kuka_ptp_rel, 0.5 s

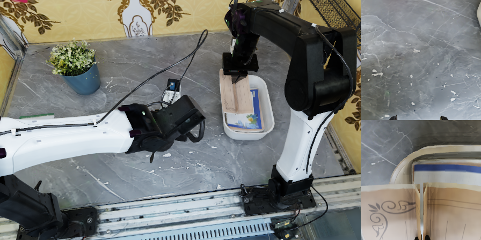R joints 8 112 93 -71 0 17, 367 -248 119, 2 0 -100, -15 -99 -1, 2. L joints -69 95 66 -31 -33 -44, 225 -32 144, 67 -19 -72, -28 -96 -1, 36. Camera -115 -13 702, 51 -6 -86, -12 -99 0

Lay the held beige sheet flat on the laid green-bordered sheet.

R: PTP_REL {A1 18.64, A2 10.35, A3 13.80, A4 -3.42, A5 0.18, A6 22.13}
R: GRIP(0.0)
L: PTP_REL {A1 0.02, A2 0.12, A3 0.27, A4 -0.54, A5 0.04, A6 0.06}
L: GRIP(36.2)
